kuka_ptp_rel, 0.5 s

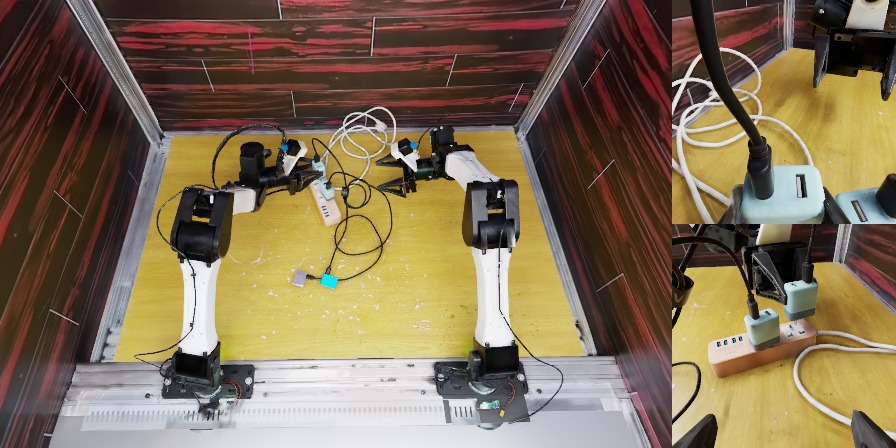R joints 3 145 115 -39 -75 -67, 507 -111 90, 3 97 -24, 100 -4 -3, 82. L joints -10 136 85 35 57 14, 532 68 92, 36 -92 -18, -93 -36 1, 41. Camera -143 12 951, 50 0 -86, -1 -100 -1

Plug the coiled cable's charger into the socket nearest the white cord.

R: GRIP(82.8)
L: PTP_REL {A1 -0.60, A2 -0.03, A3 -0.89, A4 1.18, A5 -0.58, A6 -0.25}
L: GRIP(0.0)
